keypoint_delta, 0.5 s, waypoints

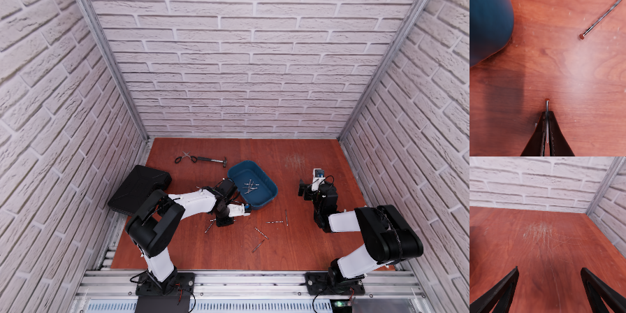R 365 791 503, 8 36 93, 99 -10 -5, 89. L -10 867 354, 28 96 4, 11 1 -99, 2. Camera 882, 1 77 64, 100 -1 0

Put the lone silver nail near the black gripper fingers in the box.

R500500500496500500505499500 L500480498490503495492504486
